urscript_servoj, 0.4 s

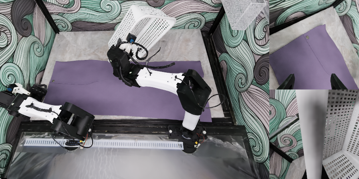R joints 60 102 74 20 56 39, 363 42 303, 100 5 -5, 1 -84 -54, 11. L joints 73 48 35 -48 44 0, 166 452 151, 77 13 -62, 59 -54 61, 60. Camera -183 -49 862, 46 3 -89, 2 -100 -2
servoj([1.0462, 1.7790, 1.2958, 0.3481, 0.9842, 0.6861]) # right
rq_move(226) # right
servoj([1.2805, 0.8321, 0.6107, -0.8381, 0.7677, 0.0047]) # left
rq_move(89) # left

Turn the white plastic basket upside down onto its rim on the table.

servoj([0.9542, 1.9918, 1.3432, 0.8360, 0.9303, 0.8122]) # right
rq_move(255) # right
rq_move(90) # left
